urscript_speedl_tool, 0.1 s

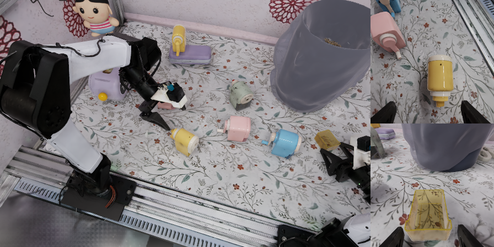R 447 675 318, -28 31 91, 96 0 29, 65. L -44 574 380, 60 72 -36, -56 5 -83, 75. Camera 695, -2 85 53, 100 2 0

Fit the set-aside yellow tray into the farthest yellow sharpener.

speedl(in_tool([0.000, 0.000, 0.000, 0.00, 0.00, 0.00]), a=5) # right
rq_move(71) # right
speedl(in_tool([-0.001, 0.005, 0.000, 0.00, 0.00, 0.00]), a=5) # left
rq_move(42) # left
